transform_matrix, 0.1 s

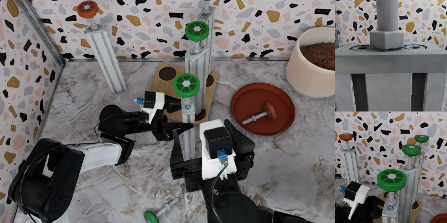R 216 -25 418, 96 26 -7, 26 -97 2, 86. L 352 7 249, 8 -98 16, -100 -8 -1, 61. Camera 0 -10 853, 51 10 -85, 6 -100 -8
right matrix: 0.068 0.259 0.963 0.216 0.034 -0.966 0.257 -0.025 0.997 0.015 -0.075 0.418; gripper: 0.086
left matrix: -0.019 -0.996 0.082 0.352 0.162 -0.084 -0.983 0.007 0.987 -0.005 0.163 0.249; gripper: 0.061

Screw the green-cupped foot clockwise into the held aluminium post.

right matrix: 0.108 0.333 0.937 0.215 0.067 -0.942 0.328 -0.032 0.992 0.028 -0.124 0.404; gripper: 0.088
left gripper: 0.020
